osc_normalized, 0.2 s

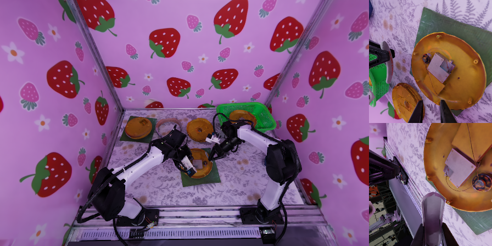R 249 -71 131, -36 69 -63, 31 -54 -78, 19. L 244 43 138, 15 -56 -81, -39 72 -57, 20. Camera -118 77 874, 64 -1 -77, -1 -100 0

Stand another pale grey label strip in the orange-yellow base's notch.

[0.004, 0.000, -0.001, 0.006, 0.000, -0.002, 0.74, 0.013, -0.113, 0.032, 0.023, -0.087, -0.086, 0.57]
